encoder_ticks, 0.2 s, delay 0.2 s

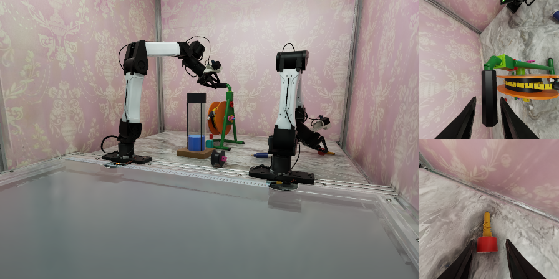R joints -6 103 45 1 41 45, 360 -451 31, 35 -69 -63, -89 -45 1, 50. L joints -24 99 106 -48 22 80, 403 54 318, 49 -63 -60, -70 14 -70, 40. Camera -796 -343 273, 92 33 -19, 34 -94 0
1980,3222,2564,2063,2509,2563,50,1778,3171,3259,1500,2301,2963,40

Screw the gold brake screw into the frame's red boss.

1974,3232,2566,2074,2484,2556,50,1777,3171,3243,1523,2297,2950,40
